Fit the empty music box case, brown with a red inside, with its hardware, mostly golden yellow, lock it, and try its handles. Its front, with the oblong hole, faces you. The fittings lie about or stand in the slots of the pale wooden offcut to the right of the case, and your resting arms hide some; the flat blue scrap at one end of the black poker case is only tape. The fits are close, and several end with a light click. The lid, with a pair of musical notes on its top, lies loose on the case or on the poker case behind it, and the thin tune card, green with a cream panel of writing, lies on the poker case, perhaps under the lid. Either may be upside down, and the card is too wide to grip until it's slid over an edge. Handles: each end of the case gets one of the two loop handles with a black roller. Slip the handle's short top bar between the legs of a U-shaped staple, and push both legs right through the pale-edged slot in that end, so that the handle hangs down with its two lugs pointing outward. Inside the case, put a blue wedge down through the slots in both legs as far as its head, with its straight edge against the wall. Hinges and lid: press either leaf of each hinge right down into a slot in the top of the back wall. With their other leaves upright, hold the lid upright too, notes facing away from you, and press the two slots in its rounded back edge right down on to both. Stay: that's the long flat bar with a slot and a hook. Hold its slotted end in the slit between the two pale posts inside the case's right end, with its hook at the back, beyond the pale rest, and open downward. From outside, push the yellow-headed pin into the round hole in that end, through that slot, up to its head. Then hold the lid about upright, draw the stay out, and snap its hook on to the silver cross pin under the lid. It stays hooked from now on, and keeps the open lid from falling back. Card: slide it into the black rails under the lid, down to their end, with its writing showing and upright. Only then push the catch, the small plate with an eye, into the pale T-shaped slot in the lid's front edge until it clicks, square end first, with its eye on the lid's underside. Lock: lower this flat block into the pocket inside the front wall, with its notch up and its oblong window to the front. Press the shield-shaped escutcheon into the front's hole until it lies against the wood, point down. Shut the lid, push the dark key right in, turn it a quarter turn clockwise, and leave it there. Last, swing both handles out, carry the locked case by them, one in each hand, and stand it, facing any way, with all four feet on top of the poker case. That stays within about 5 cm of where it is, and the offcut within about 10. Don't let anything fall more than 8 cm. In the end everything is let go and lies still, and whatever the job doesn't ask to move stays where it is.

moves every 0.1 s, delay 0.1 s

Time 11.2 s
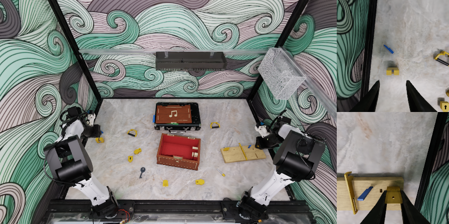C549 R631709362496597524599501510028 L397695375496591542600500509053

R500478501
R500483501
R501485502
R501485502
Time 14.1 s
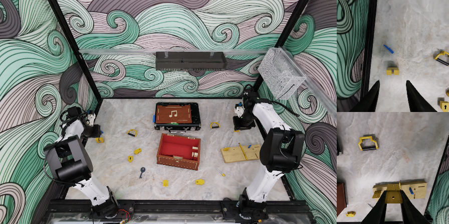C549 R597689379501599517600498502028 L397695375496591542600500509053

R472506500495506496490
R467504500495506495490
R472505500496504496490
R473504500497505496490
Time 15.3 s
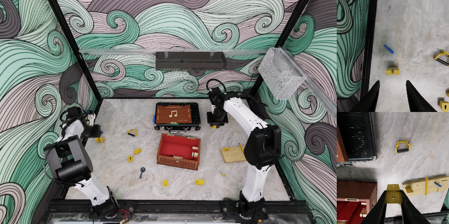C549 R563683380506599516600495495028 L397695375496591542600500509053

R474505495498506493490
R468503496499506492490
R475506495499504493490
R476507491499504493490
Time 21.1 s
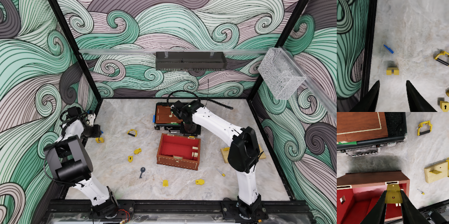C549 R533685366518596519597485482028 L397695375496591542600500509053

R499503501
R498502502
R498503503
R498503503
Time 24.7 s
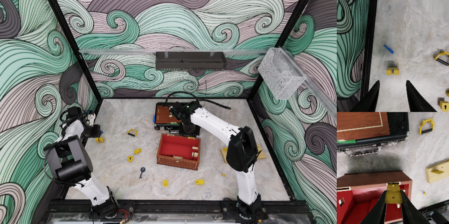C549 R532687366519596519597485482028 L397695375496591542600500509053

R505491501
R505490500
R505489500
R505489500
R505489500
R504489500
R504490501
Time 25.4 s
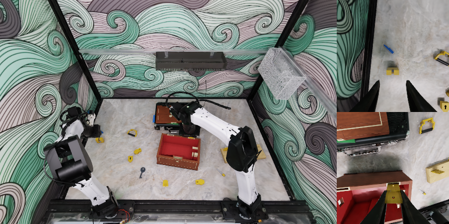C549 R532687366519597518597485481028 L397695375496591542600500509053

R503490501
R503490500
R502490500
R502492499
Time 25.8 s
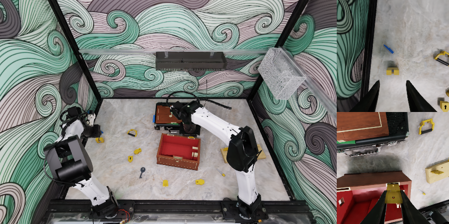C549 R532686367518597519597485482028 L397695375496591542600500509053

R502495500
hold
hold
hold
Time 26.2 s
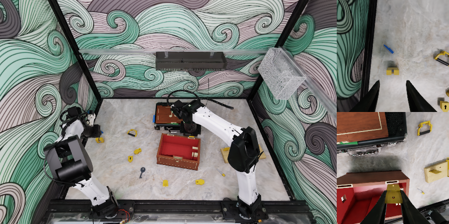C549 R532684366518597519597486482028 L397695375496591542600500509053

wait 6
R500500500
R499503500
R499505500
R499505500
R499505500
R499505500
R499505500
R500505499
R500504499
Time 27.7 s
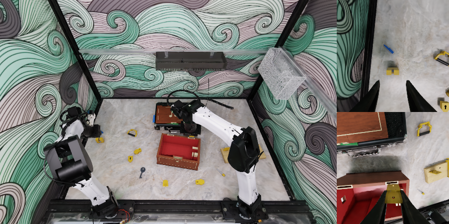C549 R533685367518596520597486482028 L397695375496591542600500509053

R500503499
hold
hold
hold
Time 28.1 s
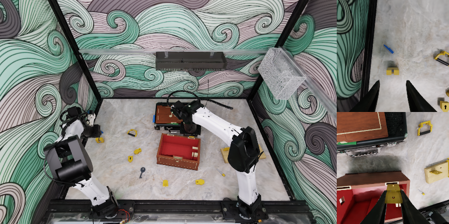C549 R533686367518596520597486482028 L397695375496591542600500509053

hold
hold
R499497499
R498495498
R498498498
R499500499
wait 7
R499501499
R499503499500499499490
R499504499
R500506499
R498506500
R496506502
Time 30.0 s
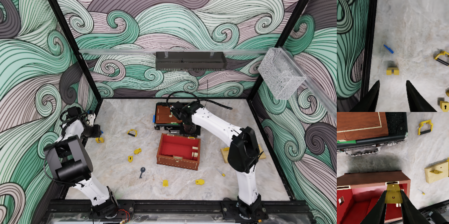C549 R532686366518596519597485482028 L397695375496591542600500509053

R496506502
R496508503
R497509503
R499509502
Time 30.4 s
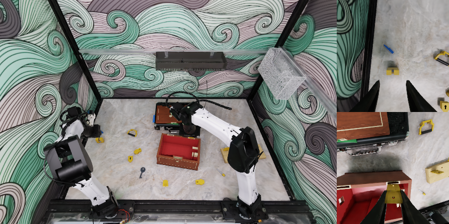C549 R532686366518596520597485482028 L397695375496591542600500509053

R499508502
R499508501
R499507501
R499507501
R499507501
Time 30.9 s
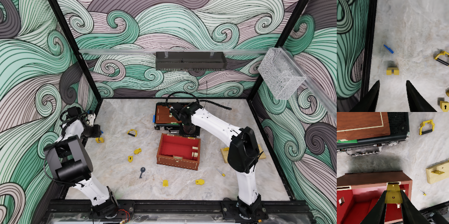C549 R532687366518596520597485482028 L397695375496591542600500509053

R500506501
R499504500
R499502499
hold
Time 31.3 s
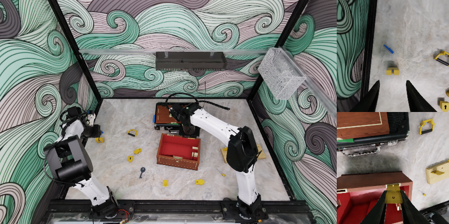C549 R532689366520596520597483482028 L397695375496591542600500509053

hold
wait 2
R500500500501500505490
R502501501502501509490
R502500501503500513490
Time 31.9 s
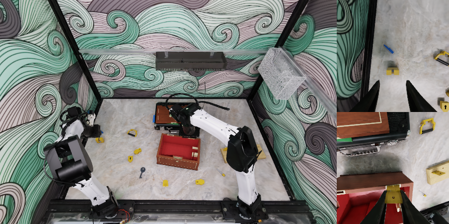C549 R532690366519596520597484482028 L397695375496591542600500509053

R501500502503500515490
R500501502502499513490
R499502502501499510490
R499505502500499507490
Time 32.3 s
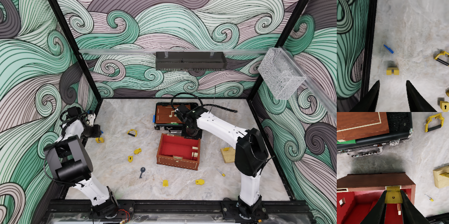C549 R533691366508597523598496481028 L397695375496591542600500509053

R499506502500499504490
R500503501500499503490
R500502501
R500502501
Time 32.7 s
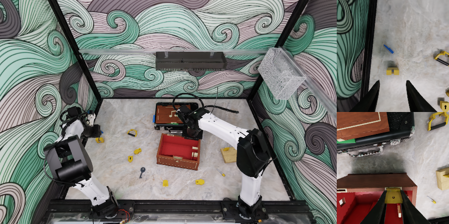C549 R533692366506597524598499481028 L397695375496591542600500509053

R500502502
R500502502
R500502502
R500502501
R500502501
R500502501
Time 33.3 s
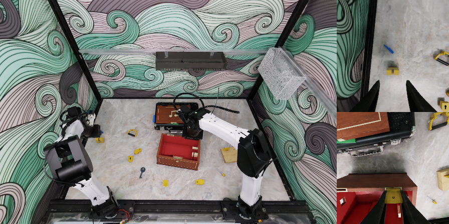C549 R533692366505597524598500482028 L397695375496591542600500509053

R500502501
R500502501
R500502501
R500502501
R500502501
R500501501500500501517
R500500500499500501517
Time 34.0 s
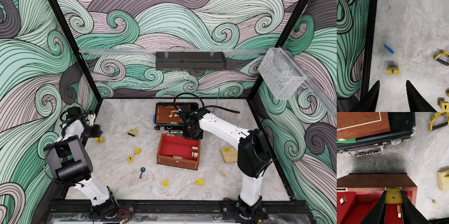C549 R533692366504597524598500482028 L397695375496591542600500509053

R500500500499500501515
R501496500
R501485497
R500474495
R500464493
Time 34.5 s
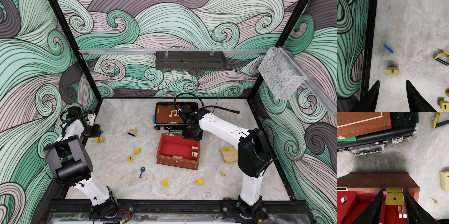C549 R532692366502597523598502483043 L397695375496591542600500509053

R501456492
R518456497500497498500
R535457502499494497500
R547469502499493497500
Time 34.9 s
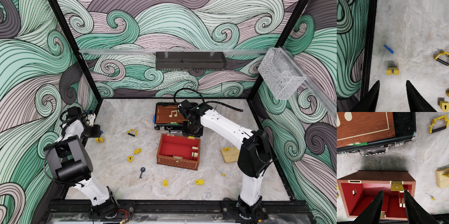C549 R532684367500597522599504484043 L397695375496591542600500509053

R553478500500493497500
R548486494501492498500
R543497490501491498500
R540502492502491498500
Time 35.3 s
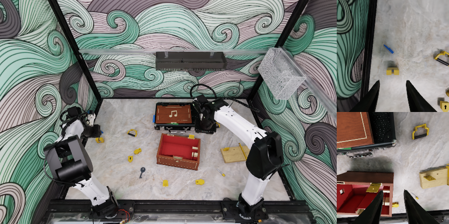C549 R548682368501598519599502487043 L397695375496591542600500509053

R538503495503491499500
R536503497505491500500
R535504498506492500500
R534504498506492500500
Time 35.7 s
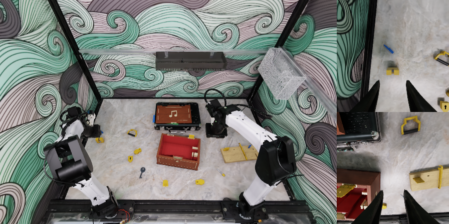C549 R562689364500599517600501493043 L397695375496591542600500509053

R533506498506492500500
R533507498506491499500
R531507497506491499500
R526505497506491499500
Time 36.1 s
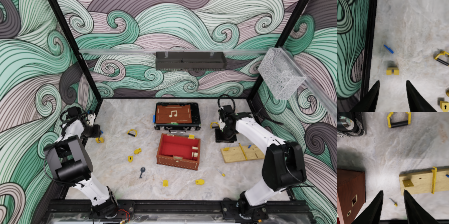C549 R574696361499598518600501497043 L397695375496591542600500509053

R521502498507491499500
R516500498507492499500
R512497500506493499500
R508496501506494499500
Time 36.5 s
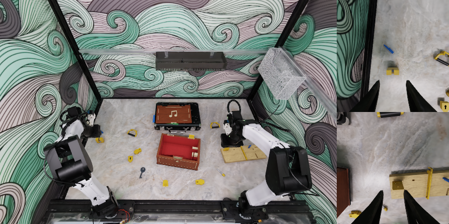C549 R581701359498598519600501503043 L397695375496591542600500509053

R505496501505495499500
R503496499504496499500
R503496500504497499500
R503495500504498499500
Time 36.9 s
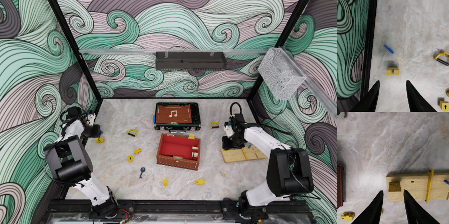C549 R583704358497598521600501508043 L397695375496591542600500509053

R503496499504498499500
R503495500504498499500
R502493501504498499500
R501490503504499499500
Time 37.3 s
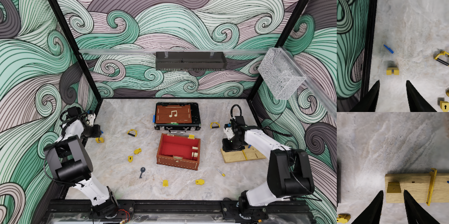C549 R584706356497598521600501510043 L397695375496591542600500509053

R501488504504500499500
R501488503503500499500
R501489502
R501489502
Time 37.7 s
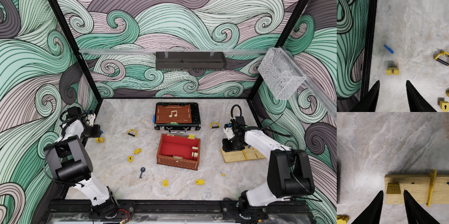C549 R584706357497597523599501510043 L397695375496591542600500509053

R501490501
R501492501
R501495501
R501497501
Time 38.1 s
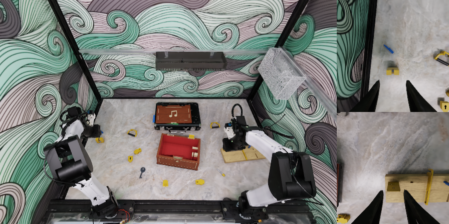C549 R584704357497597524599501510043 L397695375496591542600500509053

hold
hold
hold
hold
